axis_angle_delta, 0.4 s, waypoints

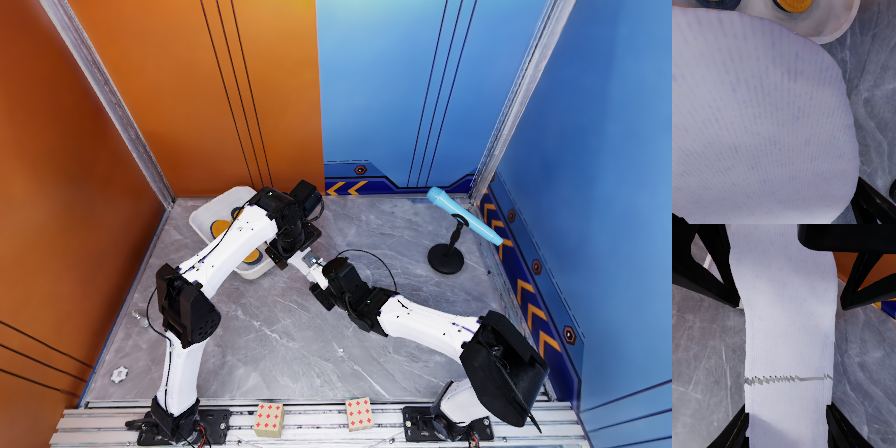R 311 -13 152, 69 46 -56, 66 -71 24, 48. L 373 50 183, 24 -2 -97, 67 -72 18, 90. Camera -129 -56 878, 65 0 -76, -1 -100 -1

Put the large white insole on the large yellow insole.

right position: 0.0 0.0 0.1; rotation: 0.38 0.57 -0.73 0.1; gripper: 3.4
left position: 0.0 0.0 0.1; rotation: -0.61 -0.31 -0.73 0.3; gripper: 5.1
